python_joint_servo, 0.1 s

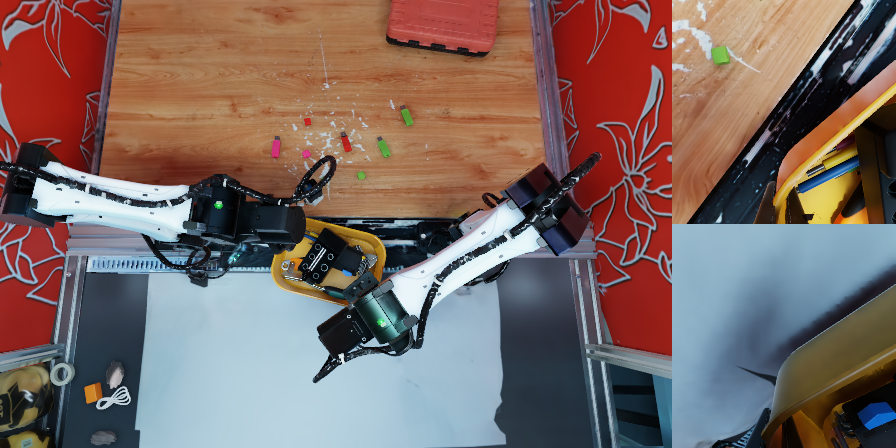R joints 124 91 66 -65 4 -5, -141 -80 92, 7 1 -100, 78 63 6, 7. L joints -94 61 39 -47 -13 -40, 14 74 97, 19 -37 -91, -80 -59 8, 7. Camera -131 -15 843, 19 0 -98, 1 -100 0
right.servo_j([2.172, 1.591, 1.144, -1.138, 0.074, -0.079])
right.gripper.move(0.007)
left.servo_j([-1.635, 1.059, 0.685, -0.815, -0.223, -0.692])
left.gripper.move(0.007)

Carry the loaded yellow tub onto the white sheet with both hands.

right.servo_j([2.334, 1.724, 1.337, -1.217, 0.100, 0.190])
right.gripper.move(0.000)
left.servo_j([-1.943, 1.138, 0.752, -0.886, -0.364, -1.037])
left.gripper.move(0.000)
